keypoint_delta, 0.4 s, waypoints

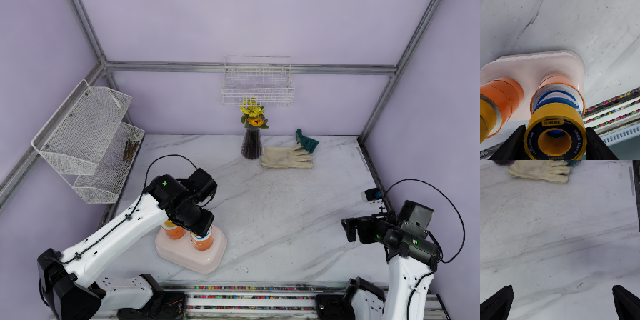R 373 690 342, -11 71 69, 99 0 16, 95. L -124 685 324, 8 98 17, 90 0 -43, 54. Camera 880, 0 76 65, 100 0 0

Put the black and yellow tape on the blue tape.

R499500500496500498505501499 L501501501491500506512501496
